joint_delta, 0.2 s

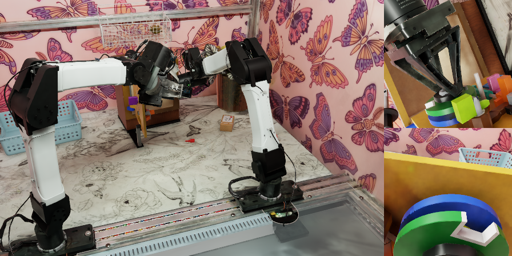R joints 12 115 83 -12 -72 -51, 418 -54 211, 3 98 -20, 99 0 15, 36. L joints -61 94 82 -28 -35 75, 307 -44 265, 80 -27 -53, -44 33 -83, 64. Camera -685 148 715, 82 -26 -51, -30 -95 0

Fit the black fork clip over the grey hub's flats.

R500504495522498504520 L517513532484520468471
